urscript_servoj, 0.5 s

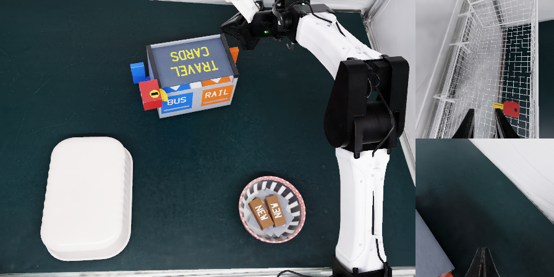R joints 6 143 119 -25 -40 -36, 598 -128 89, 43 69 -58, 85 -53 0, 0. L joints 40 79 116 -76 8 38, 257 493 430, 67 39 -62, 15 -90 -41, 22. Camera 1 2 714, 43 -10 -90, -5 -99 9
servoj([0.1090, 2.4893, 2.0806, -0.4389, -0.6911, -0.6356]) # right
rq_move(255) # right
servoj([0.7017, 1.3809, 2.0209, -1.3236, 0.1431, 0.6558]) # left
rq_move(192) # left

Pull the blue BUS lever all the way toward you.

servoj([0.4812, 1.3316, 1.9221, -1.1996, 0.1869, 0.5657]) # left
rq_move(191) # left
